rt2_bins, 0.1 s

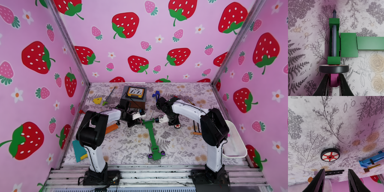R 324 -146 69, 17 -33 -93, 99 6 16, 41. L 340 100 32, 11 -63 -77, -98 -18 0, 17. Camera -122 61 885, 64 0 -77, -1 -100 -1

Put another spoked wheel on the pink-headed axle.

0 130 126 127 126 131 132 139 128 128 128 128 128 128 244
